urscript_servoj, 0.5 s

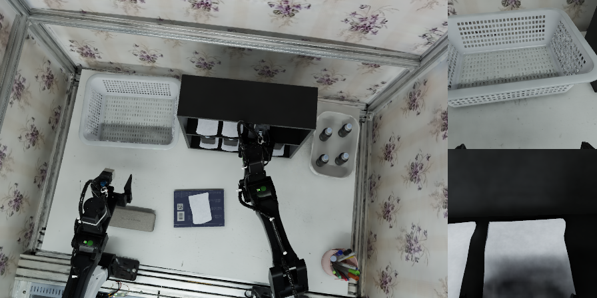R joints 25 109 89 -11 20 11, 518 -111 232, 88 6 -47, 6 -100 0, 66. L joints 0 43 29 -11 1 0, 297 301 195, 91 0 -42, 0 -100 0, 75. Camera 157 -62 1481, 22 4 -97, 20 -98 1
servoj([0.4364, 1.9042, 1.5618, -0.1993, 0.3440, 0.1921]) # right
rq_move(79) # right
servoj([0.0022, 0.7564, 0.5149, -0.1972, 0.0164, -0.0071]) # left
rq_move(55) # left

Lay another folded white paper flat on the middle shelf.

servoj([0.4362, 1.9140, 1.5622, -0.1935, 0.3357, 0.1903]) # right
rq_move(83) # right
rq_move(56) # left
